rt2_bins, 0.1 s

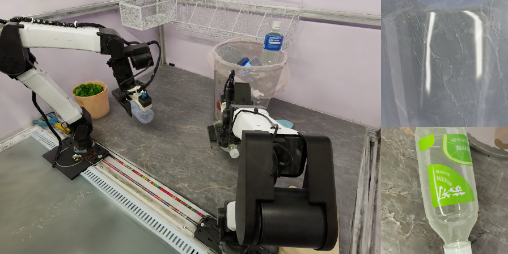R 249 -151 107, 54 33 -78, 66 -74 13, 92. L 168 186 126, 7 -12 -99, -97 21 -9, 46. Camera -255 -355 577, 63 45 -63, 58 -82 0

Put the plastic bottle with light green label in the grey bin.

0 128 128 128 128 128 128 0 128 128 128 129 128 129 252
